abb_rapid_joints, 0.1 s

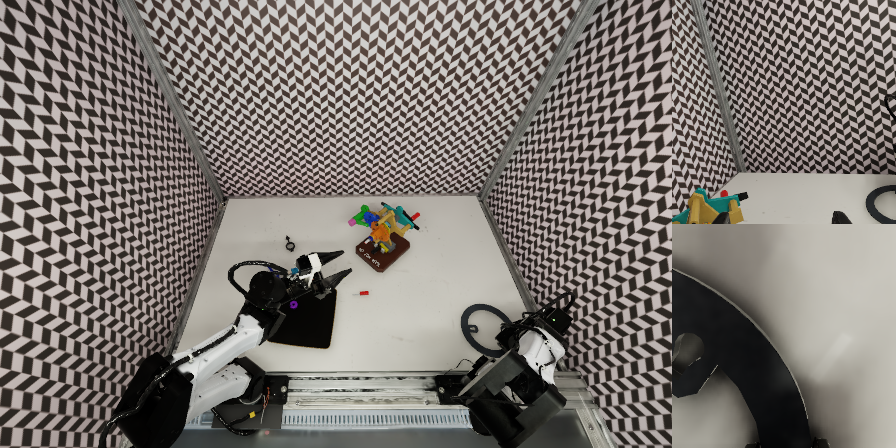R joints -55 54 21 -42 -2 -1, 100 -439 15, 15 -21 -97, -81 -59 0, 21. L joints -33 60 24 55 36 1, 220 50 311, 33 -91 25, -90 -38 -20, 45. Camera -120 56 881, 63 1 -78, 0 -100 -2
T_ROB_R: MoveAbsJ [-55.3,53.9,21.2,-41.6,-2.0,-1.2], vmax, fine, tool0;
T_ROB_R: g_MoveTo 21.3;
T_ROB_L: MoveAbsJ [-32.6,59.6,23.5,54.7,36.3,1.2], vmax, fine, tool0;
T_ROB_L: g_MoveTo 44.8;

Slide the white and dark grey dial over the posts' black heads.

T_ROB_R: MoveAbsJ [-54.8,52.3,25.5,-47.8,-2.3,-0.8], vmax, fine, tool0;
T_ROB_R: g_MoveTo 0.0;
T_ROB_L: MoveAbsJ [-36.5,64.1,27.2,54.8,31.8,2.1], vmax, fine, tool0;
T_ROB_L: g_MoveTo 32.1;
